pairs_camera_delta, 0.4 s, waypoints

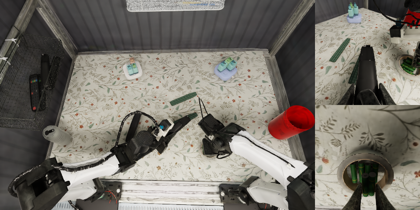R 238 195 808, 5 40 92, 100 -6 -3, 19. L 54 110 775, 73 -35 58, 62 69 -37, 33. Camera 868, -6 -43 -90

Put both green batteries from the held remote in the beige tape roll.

R: position x=+1 y=+1 z=+11 rotation rx=+0.0 ry=+0.4 rz=-0.9 grip=-19 | L: position x=+0 y=+0 z=+0 rotation rx=-0.4 ry=+0.0 rz=-0.4 grip=-33
